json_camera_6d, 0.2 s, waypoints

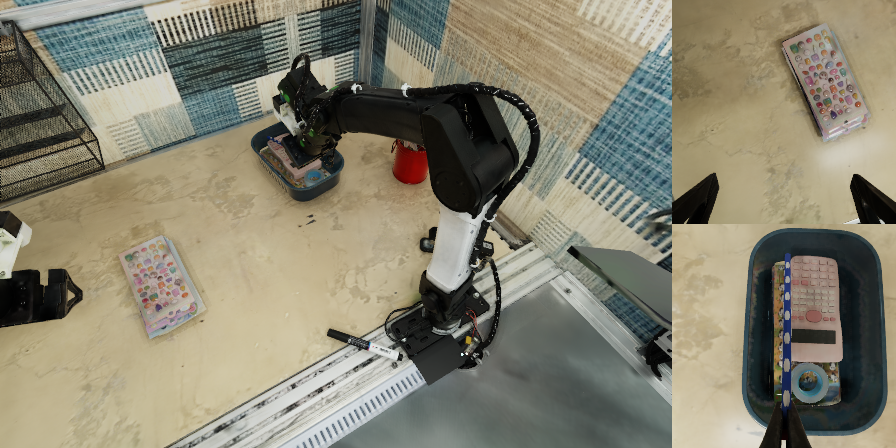R -77 -152 809, -31 15 94, 79 -52 34, 4. L -432 112 533, -6 20 98, 99 -13 8, 94. Camera 701, 0 -58 -81
{"right": {"position": [-0.077, -0.152, 0.809], "rotation": [-0.535, -0.844, -0.043, 0.786, -0.516, 0.341], "gripper": 0.004}, "left": {"position": [-0.432, 0.112, 0.533], "rotation": [-0.145, -0.971, 0.192, 0.988, -0.131, 0.083], "gripper": 0.094}}

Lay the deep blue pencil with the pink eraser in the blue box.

{"right": {"position": [-0.091, -0.151, 0.814], "rotation": [-0.491, -0.868, -0.077, 0.804, -0.486, 0.344], "gripper": 0.000}, "left": {"position": [-0.432, 0.112, 0.533], "rotation": [-0.144, -0.971, 0.192, 0.988, -0.130, 0.085], "gripper": 0.094}}
